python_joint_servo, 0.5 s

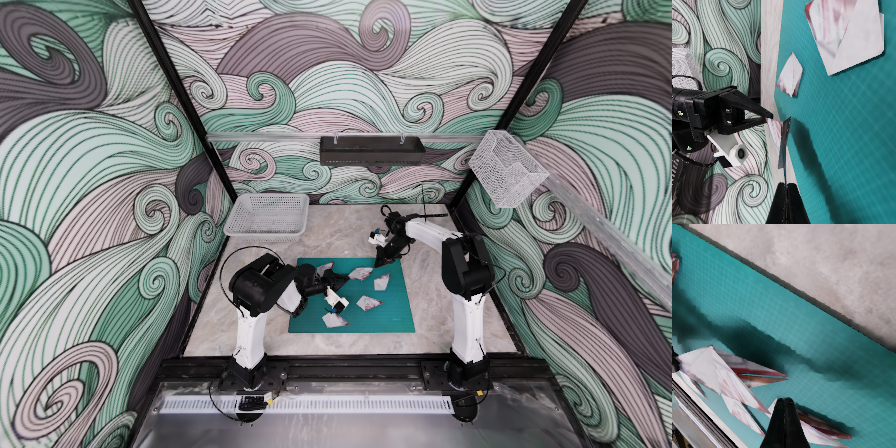R joints 17 127 95 -61 -29 -8, 363 -109 44, -19 45 -87, 36 -79 -49, 0. L joints -29 119 29 71 36 101, 303 19 49, 37 -89 -26, -12 23 -97, 1. Camera -58 59 800, 65 0 -76, 0 -100 0
right.servo_j([0.294, 2.218, 1.651, -1.072, -0.513, -0.147])
right.gripper.move(0.000)
left.servo_j([-0.501, 2.076, 0.501, 1.238, 0.633, 1.754])
left.gripper.move(0.001)

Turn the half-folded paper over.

right.servo_j([0.258, 2.239, 1.680, -1.118, -0.482, -0.174])
left.servo_j([-0.501, 2.077, 0.503, 1.238, 0.634, 1.759])
left.gripper.move(0.000)
